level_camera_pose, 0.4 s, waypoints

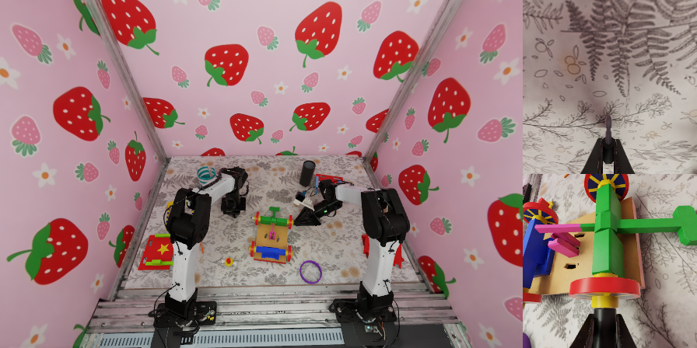R 168 812 454, -79 58 -20, 11 45 89, 19. L -107 833 498, -1 100 -3, 100 1 3, 10. Camera 863, 1 74 67, 100 -1 0
R542703363421558480511545589019 L473708375499600497600501503010

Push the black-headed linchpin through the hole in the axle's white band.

R542703363421558481511545589000 L473705374501600498600499504000
